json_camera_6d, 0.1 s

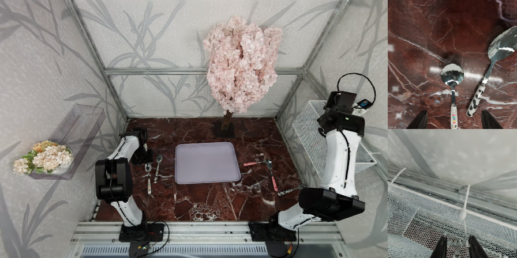R 599 -11 654, 76 9 64, 37 74 -56, 22. L -271 197 895, 1 66 76, 98 -16 13, 58. Camera 890, -1 -64 -77
{"right": {"position": [0.599, -0.011, 0.654], "rotation": [0.526, -0.663, -0.533, 0.372, 0.743, -0.557], "gripper": 0.022}, "left": {"position": [-0.271, 0.197, 0.895], "rotation": [-0.206, -0.738, 0.642, 0.979, -0.161, 0.129], "gripper": 0.058}}

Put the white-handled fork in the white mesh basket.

{"right": {"position": [0.604, -0.012, 0.651], "rotation": [0.530, -0.633, -0.564, 0.358, 0.770, -0.528], "gripper": 0.000}, "left": {"position": [-0.271, 0.197, 0.895], "rotation": [-0.206, -0.737, 0.643, 0.979, -0.161, 0.129], "gripper": 0.058}}
